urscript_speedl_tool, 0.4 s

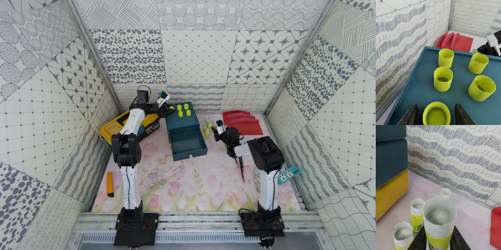R 182 802 636, -45 21 87, 86 -17 49, 24. L -99 664 670, 85 37 38, 42 -3 -91, 41. Camera 901, 0 77 63, 100 0 0

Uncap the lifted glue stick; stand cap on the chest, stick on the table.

speedl(in_tool([-0.114, 0.002, 0.029, -0.13, -0.21, 0.33]), a=5) # right
rq_move(254) # right
speedl(in_tool([0.034, 0.002, -0.030, 0.00, 0.00, 0.00]), a=5) # left
rq_move(133) # left
